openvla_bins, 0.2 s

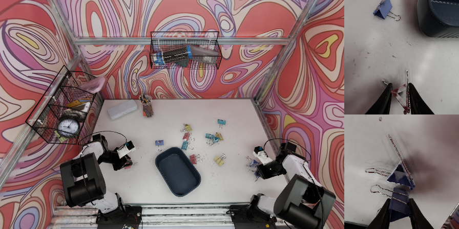R 457 299 845, -7 50 86, 96 -21 20, 30. L -229 249 878, 57 36 74, 48 58 -66, 27. Camera 884, 0 -64 -77

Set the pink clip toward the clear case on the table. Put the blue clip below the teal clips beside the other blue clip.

128 128 128 128 128 128 40 128 128 128 129 128 128 19
